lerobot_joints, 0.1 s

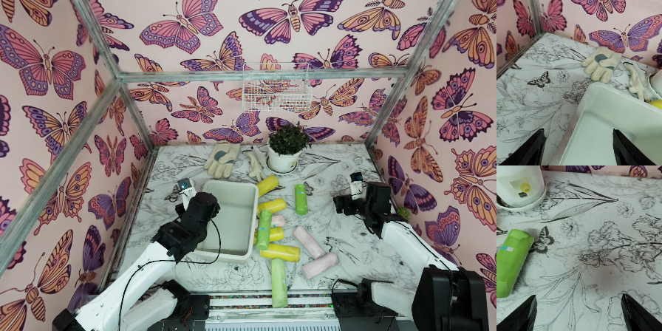R joints -5 69 35 -8 -8 -9, 340 -309 118, 75 8 -66, 12 -99 2, 81. L joints -34 53 44 -32 -38 -38, 282 240 214, 84 17 -52, 29 -94 16, 67. Camera -118 72 883, 63 0 -77, -1 -100 -1
{"right_j1.pos": -4.8, "right_j2.pos": 68.6, "right_j3.pos": 34.8, "right_j4.pos": -8.2, "right_j5.pos": -7.6, "right_j6.pos": -8.7, "right_grip.pos": 89, "left_j1.pos": -33.8, "left_j2.pos": 53.1, "left_j3.pos": 44.3, "left_j4.pos": -31.8, "left_j5.pos": -37.7, "left_j6.pos": -37.7, "left_grip.pos": 74}

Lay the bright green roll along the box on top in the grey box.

{"right_j1.pos": -1.3, "right_j2.pos": 68.3, "right_j3.pos": 46.2, "right_j4.pos": -39.8, "right_j5.pos": -9.9, "right_j6.pos": -20.3, "right_grip.pos": 86, "left_j1.pos": -50.6, "left_j2.pos": 69.2, "left_j3.pos": 59.3, "left_j4.pos": -55.7, "left_j5.pos": -48.8, "left_j6.pos": -54.7, "left_grip.pos": 72}
